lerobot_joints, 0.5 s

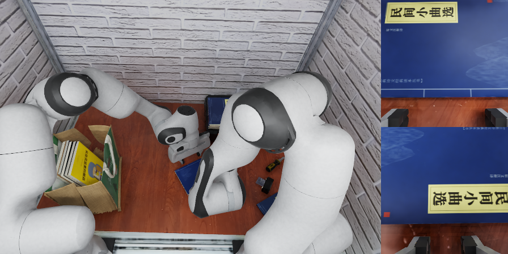R joints 16 23 20 -170 23 202 27, 264 -143 20, 13 8 -99, 50 -87 0, 29. L joints 9 50 -46 -120 46 144 128, 407 -59 21, -15 -9 -98, -49 87 0, 75. Camera -115 -40 891, 63 -1 -78, 1 -100 3
{"right_j1.pos": 16.4, "right_j2.pos": 22.8, "right_j3.pos": 20.2, "right_j4.pos": -170.0, "right_j5.pos": 23.3, "right_j6.pos": 201.9, "right_j7.pos": 27.4, "right_grip.pos": 37, "left_j1.pos": 9.4, "left_j2.pos": 50.3, "left_j3.pos": -45.7, "left_j4.pos": -119.9, "left_j5.pos": 46.3, "left_j6.pos": 143.9, "left_j7.pos": 128.2, "left_grip.pos": 96}

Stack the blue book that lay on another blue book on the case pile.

{"right_j1.pos": 17.3, "right_j2.pos": 23.1, "right_j3.pos": 19.8, "right_j4.pos": -169.9, "right_j5.pos": 22.9, "right_j6.pos": 202.0, "right_j7.pos": 28.2, "right_grip.pos": 38, "left_j1.pos": 9.4, "left_j2.pos": 50.4, "left_j3.pos": -45.6, "left_j4.pos": -119.9, "left_j5.pos": 46.4, "left_j6.pos": 144.1, "left_j7.pos": 128.2, "left_grip.pos": 100}
